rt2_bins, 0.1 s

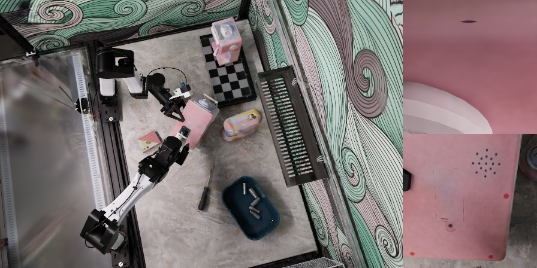R 305 40 162, 42 52 -74, 77 -64 -1, 39. L 322 158 110, 61 -78 -13, -43 -46 77, 46. Camera 343 -236 1417, 3 23 -97, 99 -13 0

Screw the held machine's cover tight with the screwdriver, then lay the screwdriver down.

0 129 121 125 129 128 129 144 128 128 128 128 128 128 252
